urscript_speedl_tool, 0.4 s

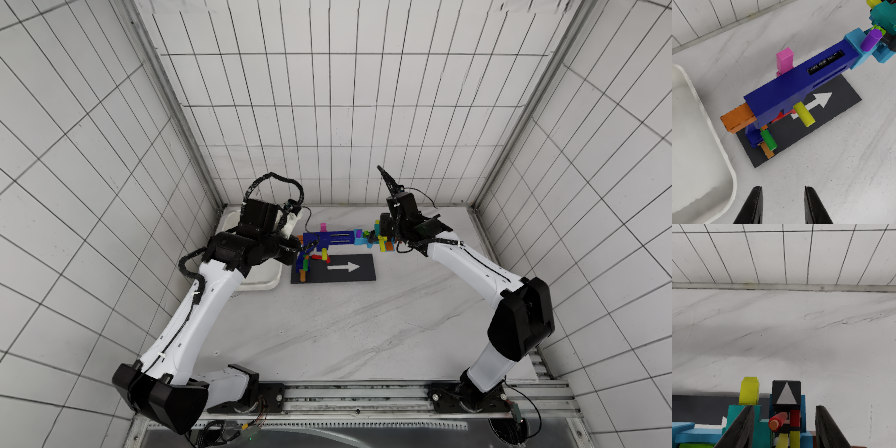R 173 654 571, -8 63 77, 100 5 6, 36. L -112 592 432, 34 74 58, 87 -2 -48, 21. Camera 893, 0 76 65, 100 0 0

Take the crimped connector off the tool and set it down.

speedl(in_tool([-0.002, 0.002, 0.026, 0.00, 0.01, 0.01]), a=5) # right
rq_move(153) # right
speedl(in_tool([0.000, 0.000, 0.000, 0.00, 0.00, 0.00]), a=5) # left
rq_move(199) # left
